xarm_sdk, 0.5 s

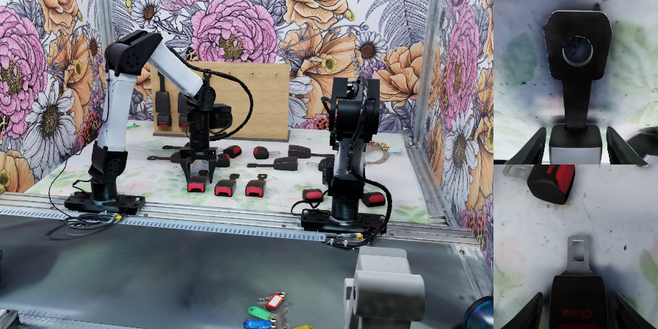R 216 -301 18, 61 5 -79, 9 -100 1, 67. L 186 101 17, -22 -3 -97, 11 -99 1, 59. Camera -1079 -254 595, 91 16 -38, 17 -99 0
right.set_servo_cartesian([215.7, -300.8, 17.6, 179.5, -37.9, 5.7])
right.set_gripper_position(621)
left.set_servo_cartesian([185.8, 100.8, 17.4, 179.6, 12.9, 6.3])
left.set_gripper_position(547)

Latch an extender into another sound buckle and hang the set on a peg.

right.set_servo_cartesian([215.5, -301.4, 17.4, 179.3, -37.8, 5.6])
right.set_gripper_position(96)
left.set_servo_cartesian([186.0, 100.9, 17.3, 179.6, 12.9, 6.3])
left.set_gripper_position(21)
